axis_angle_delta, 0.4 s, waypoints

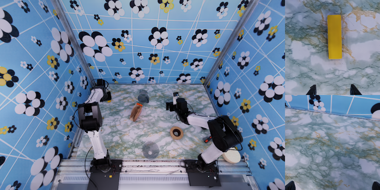R 437 -171 114, 86 13 -49, 17 -99 3, 93. L 486 380 92, 39 9 -92, 25 -97 1, 42. Camera -113 70 895, 62 0 -78, 0 -100 0

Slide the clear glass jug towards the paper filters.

right position: 5.2 14.1 2.0; rotation: -0.10 0.50 0.86 13.9
left position: -10.8 -3.2 8.8; rotation: 0.11 -0.22 -0.97 4.6; gripper: 3.0
